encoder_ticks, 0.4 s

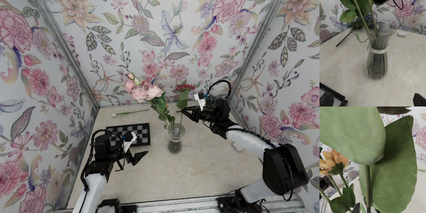R joints 14 90 59 26 -51 26, 396 -76 294, 43 90 -5, 78 -40 -48, 24. L joints 0 53 34 -12 59 27, 250 161 221, 44 -86 -27, -89 -46 1, 95. Camera -78 71 832, 69 -2 -72, -7 -100 -3
2206,3076,2723,2347,1464,2340,24,2053,2656,2435,1911,2721,2355,95

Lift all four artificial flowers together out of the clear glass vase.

2206,3076,2723,2347,1464,2340,13,2053,2656,2435,1911,2721,2355,95
